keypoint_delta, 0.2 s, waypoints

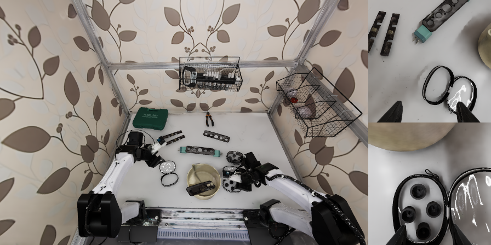R 247 847 306, -30 94 15, 21 -9 97, 49. L -165 738 415, 49 80 36, 60 -1 -80, 62. Camera 887, -3 75 66, 100 4 0

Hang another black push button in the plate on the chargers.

R501501500505500511500502490 L500500500501500495498500503
